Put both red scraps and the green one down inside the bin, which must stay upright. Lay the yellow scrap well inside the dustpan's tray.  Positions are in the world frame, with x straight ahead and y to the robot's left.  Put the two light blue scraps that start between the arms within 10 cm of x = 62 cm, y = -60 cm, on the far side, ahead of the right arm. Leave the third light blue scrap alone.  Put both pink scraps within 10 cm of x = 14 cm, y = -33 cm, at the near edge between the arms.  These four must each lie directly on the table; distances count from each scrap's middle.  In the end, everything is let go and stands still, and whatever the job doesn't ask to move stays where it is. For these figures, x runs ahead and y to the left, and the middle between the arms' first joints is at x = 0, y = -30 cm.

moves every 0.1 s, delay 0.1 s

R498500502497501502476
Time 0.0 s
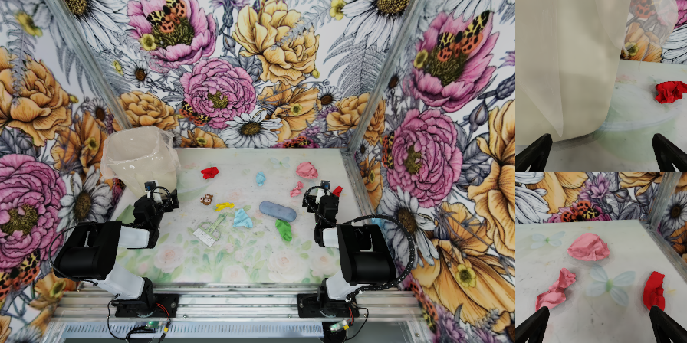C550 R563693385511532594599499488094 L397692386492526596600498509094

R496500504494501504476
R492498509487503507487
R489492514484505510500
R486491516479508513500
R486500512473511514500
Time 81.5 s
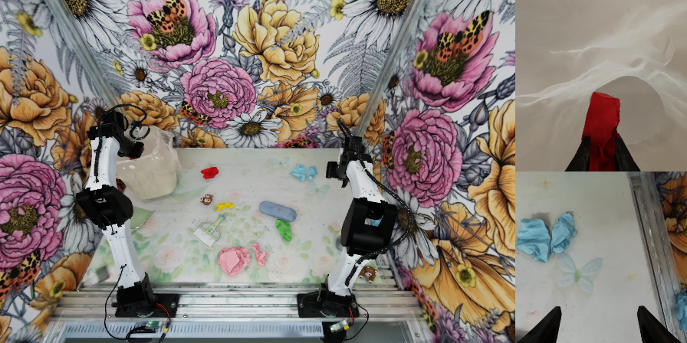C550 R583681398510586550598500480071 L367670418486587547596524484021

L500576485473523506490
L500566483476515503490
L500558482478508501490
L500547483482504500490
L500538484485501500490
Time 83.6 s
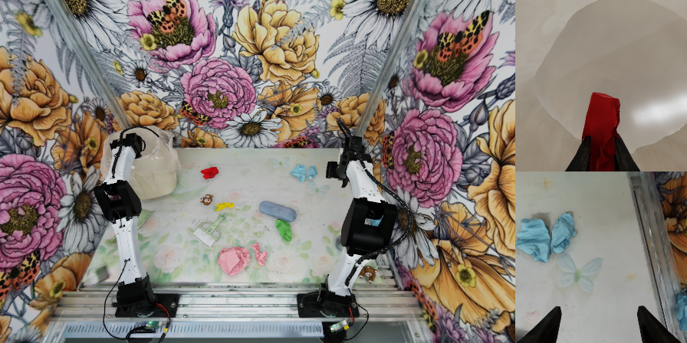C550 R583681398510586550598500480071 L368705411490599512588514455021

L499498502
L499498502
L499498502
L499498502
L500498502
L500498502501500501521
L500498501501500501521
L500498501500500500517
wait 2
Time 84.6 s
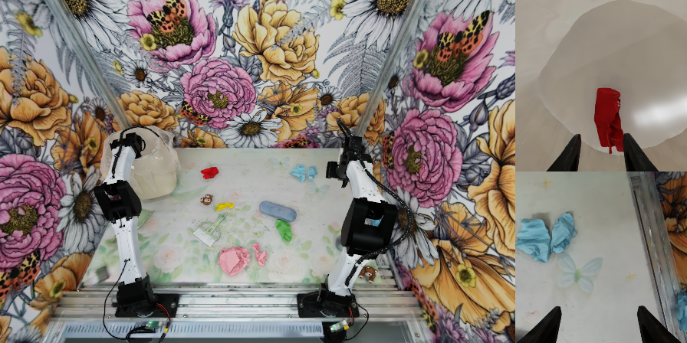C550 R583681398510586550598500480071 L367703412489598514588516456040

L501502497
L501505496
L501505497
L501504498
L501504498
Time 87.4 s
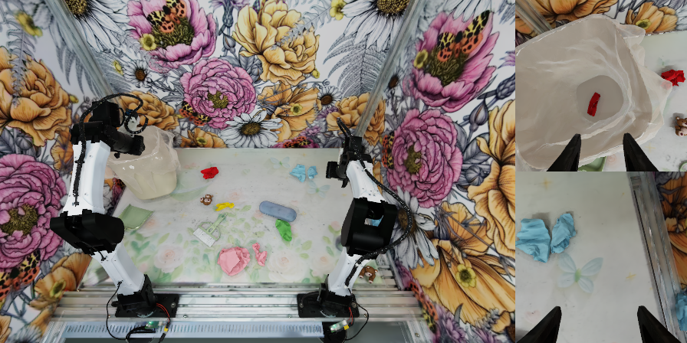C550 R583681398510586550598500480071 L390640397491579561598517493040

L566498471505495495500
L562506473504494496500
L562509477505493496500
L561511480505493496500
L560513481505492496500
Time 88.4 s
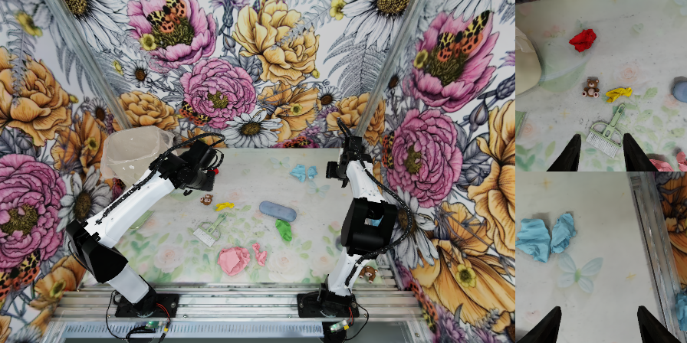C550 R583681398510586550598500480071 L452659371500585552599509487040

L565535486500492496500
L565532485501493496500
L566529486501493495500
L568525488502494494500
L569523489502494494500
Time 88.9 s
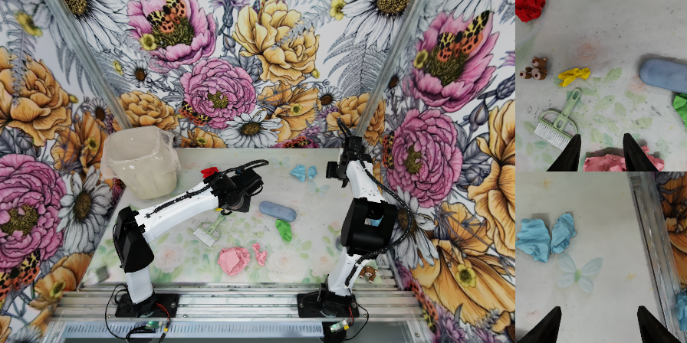C550 R583681398510586550598500480071 L481678360499589545599508487040

L569526488502494494500
L568529486501495495500
L562530485499496497500
L558530485499496497500
L541524490499496498500
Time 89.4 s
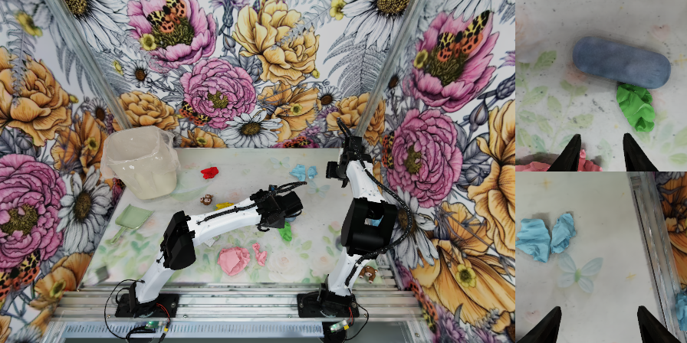C550 R583681398510586550598500480071 L511693352504590543599502488040

L525520494499496500500
L507509499499497501500
hold
L495496502
L496494503
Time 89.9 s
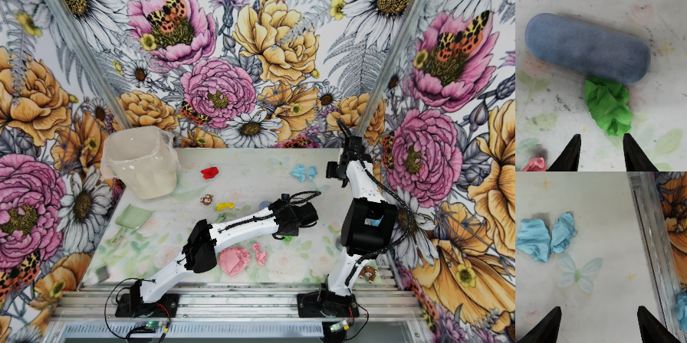C550 R583681398510586550598500480071 L521701349503591542600501490040

L497494503
L498494503
L500494502
L500495501
L500497501
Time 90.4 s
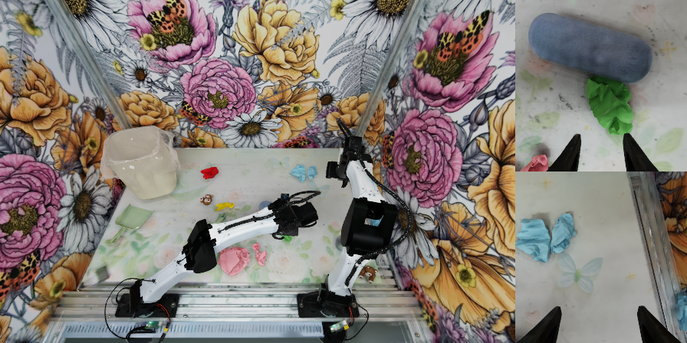C550 R583681398510586550598500480071 L521700349503591542600502491040

L500498501
L500498501
L500498501
L500498501
L500498501
hold
hold
L500498501
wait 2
L504506507506500499540
L508514513510500499540
L510529516510500499528
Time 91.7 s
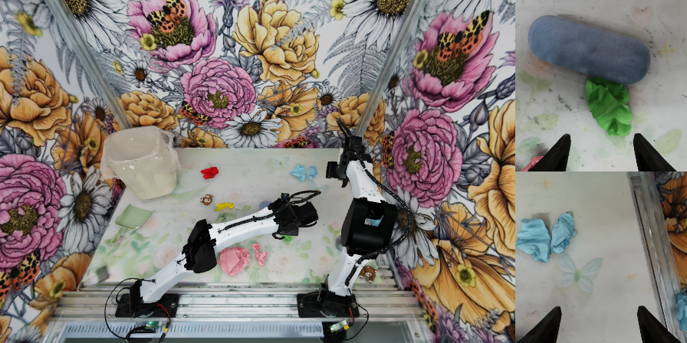C550 R583681398510586550598500480071 L521701350503590543600501491069

L511535518508500498509
L510536515505500498505
L508537511503501500500
L504536509
L500538507501501503500
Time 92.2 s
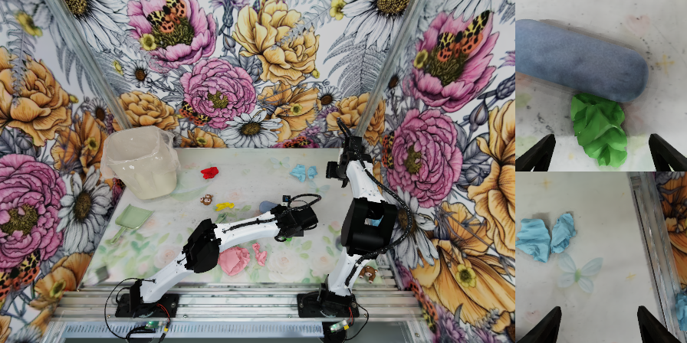C550 R583681398510586550598500480071 L525708354506587549600498491088

L497533504501500504500
L496526503500500504500
L497522503500500503500
L496520502500501504500
L496520502500501504500
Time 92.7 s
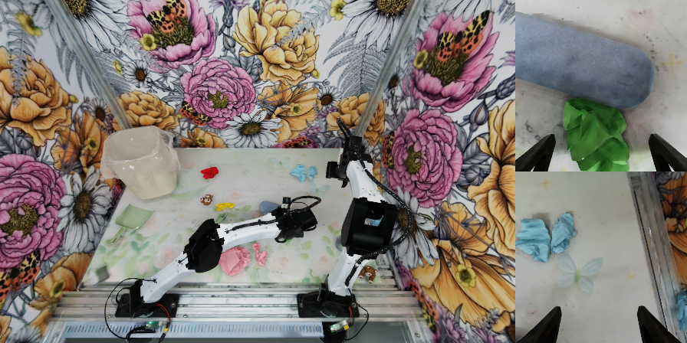C550 R583681398510586550598500480071 L525712355507586550600497491088

L495521501500501504500
L495520501500500504500
L496514501500500503500
L499506501
hold
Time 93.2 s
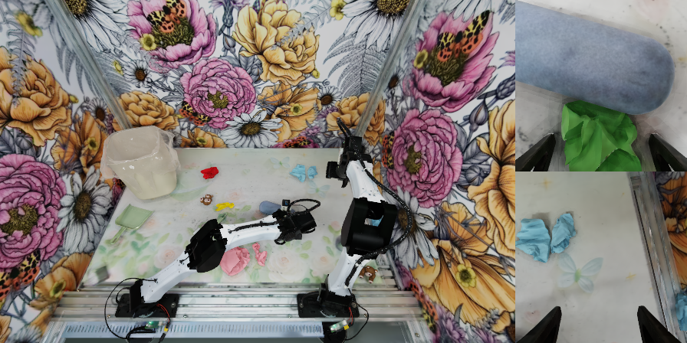C550 R583681398510586550598500480071 L524716355504586550600501491088

hold
hold
L499501499499500500460
L499501499499500500460
L500501499499500500460
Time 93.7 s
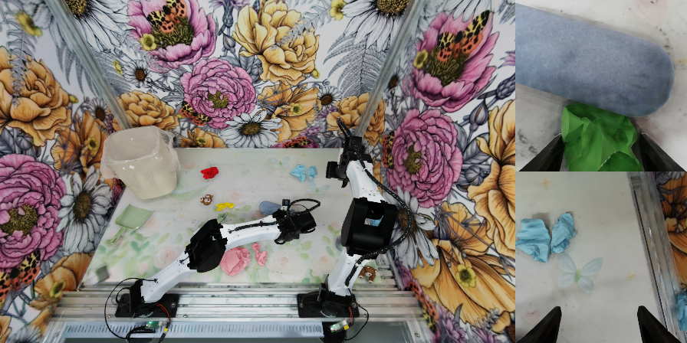C550 R583681398510586550598500480071 L524716356504586551600501491051

L501501497498500500460
L501501498498500500460
L501501498499500500460
L501500498
L501500498
L501500498
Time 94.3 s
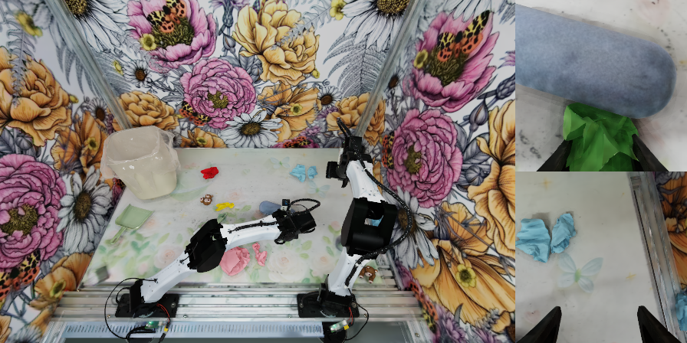C550 R583681398510586550598500480071 L524716356504586551600501491050

L501501498
L501501498
L501500498
L501500498
L501500498
hold
L499487498
L497474497
L481453502500498500490
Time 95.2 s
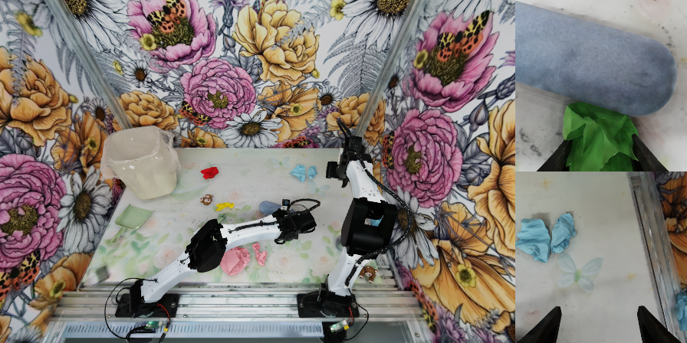C550 R583681398510586550598500480071 L523716355503587550600502491050

L466434508502496499490
L447421515504494499490
L434410523506492497490
L428411527507492496490
L426420527507493498490
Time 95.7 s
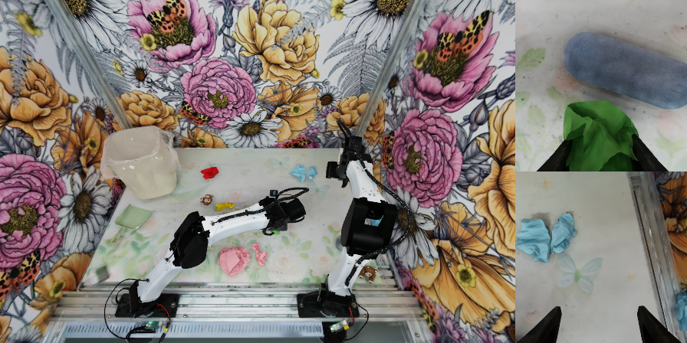C550 R583681398510586550598500480071 L508700357497588547600504498050

L425431524507494500490
L425436522507495502490
L423437520507495503490
L422435520507495502490
L421436520507495502490
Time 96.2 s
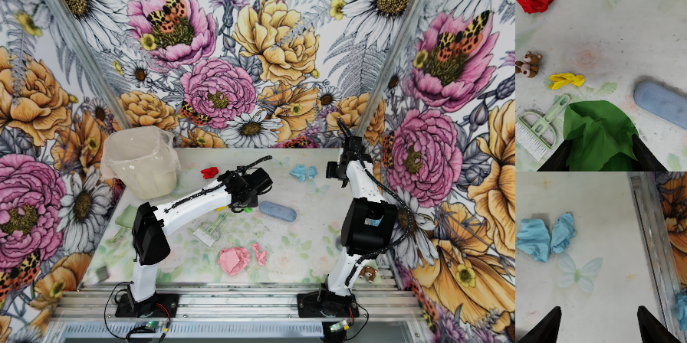C550 R583681398510586550598500480071 L480678368493587549600503510050

L419438519507495503490
L419440518507495503490
L421441517507496503490
L423438518508496502490
L423435518509496501490
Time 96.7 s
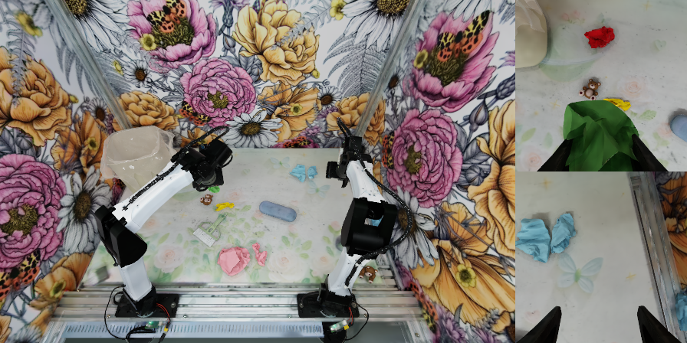C550 R583681398510586550598500480071 L448661378484585550597505522050

L423437518510496500490
L422441517510497500490
L422447518510497499490
L423451520511497499490
L428462524511496497490
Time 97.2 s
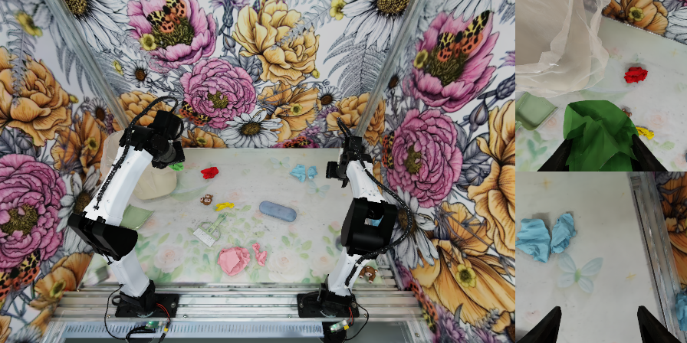C550 R583681398510586550598500480071 L412641389480581554593499536050

L433477530510496496490
L441491532509497494490
L448495533511498493490
L457491532514498493490
L462486533516498494490
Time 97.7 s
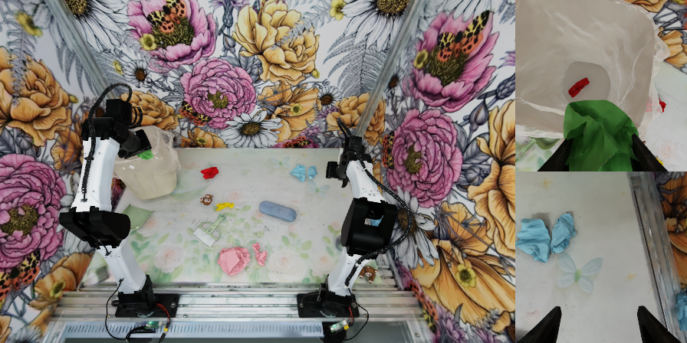C550 R583681398510586550598500480071 L387642397481582554588490547050

L470484530516499496490
L474483528515499497490
L484479520513501500490
L492475515512501502490
L497474510512502504490
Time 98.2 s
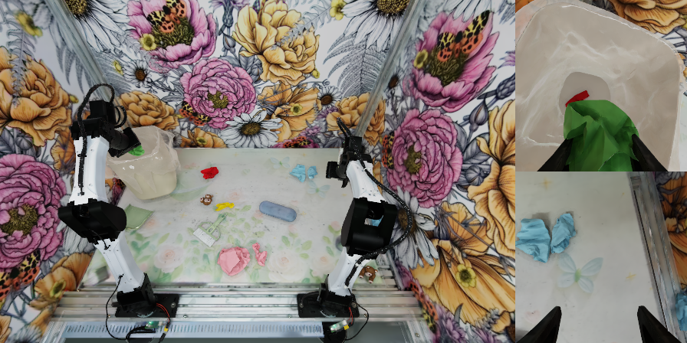C550 R583681398510586550598500480071 L377646404486581557584479550050

L497474508511501504490
L497476507510501504490
L497477505509501504490
L497478504509501504490
L497480502507500504490
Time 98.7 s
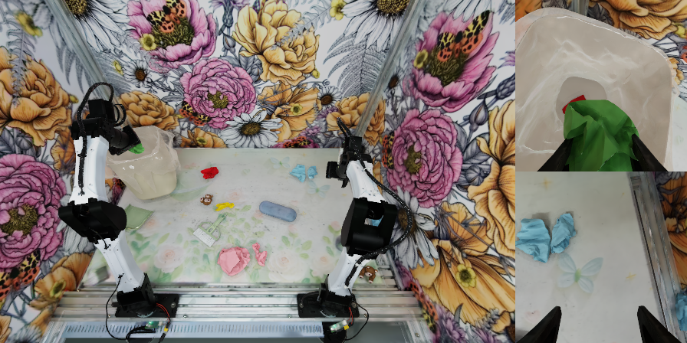C550 R583681398510586550598500480071 L377645407486578561585477548050

L498483499506500503490
L498488497503499502490
L498494497
L498500499
L498503500
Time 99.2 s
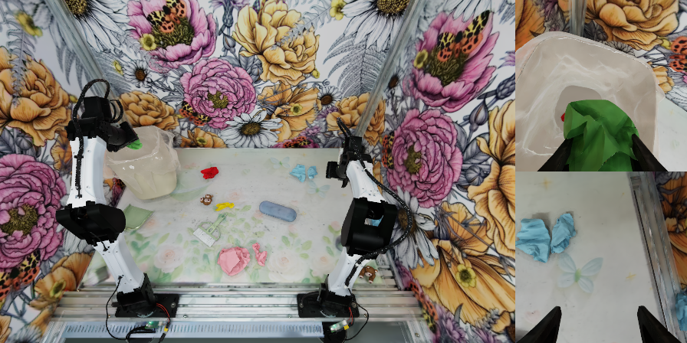C550 R583681398510586550598500480071 L376639407485574566586476546050

L499503500
L499503500
L500503500
L500503500
L500503500
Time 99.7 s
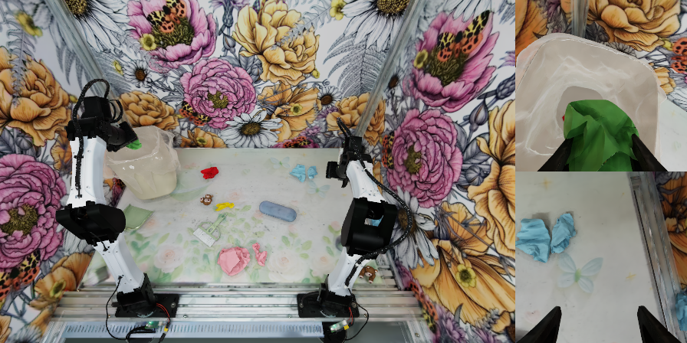C550 R583681398510586550598500480071 L376639407484574566585477547049

L501504500
L501505501
L500506501
L500506501
L500505502
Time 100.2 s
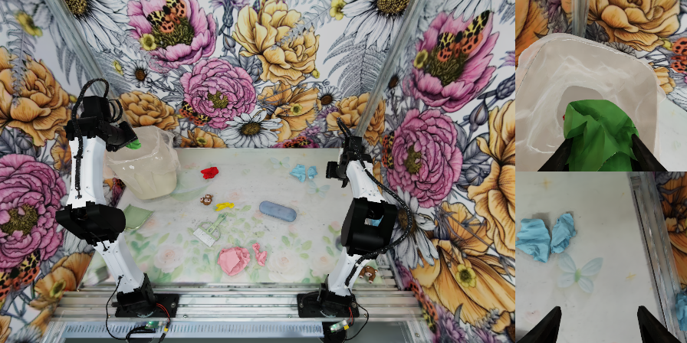C550 R583681398510586550598500480071 L376638407484574566585477547049

L500504502
L499516507496503501490
L497525511493505503490
L495538517489508505490
L493547521486510507490
